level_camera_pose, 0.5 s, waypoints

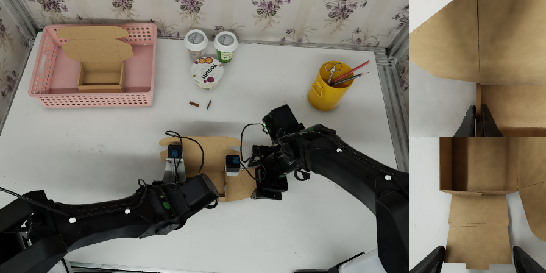R 125 796 270, -38 92 -2, -1 2 100, 76. L -68 803 273, -2 75 66, 100 3 0, 5. Camera 842, 0 90 44, 100 0 0
R531699318462592498499502600076 L483701318498575566600503500005

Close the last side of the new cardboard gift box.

R530696317461592499499501600071 L484700319499575566600501500000
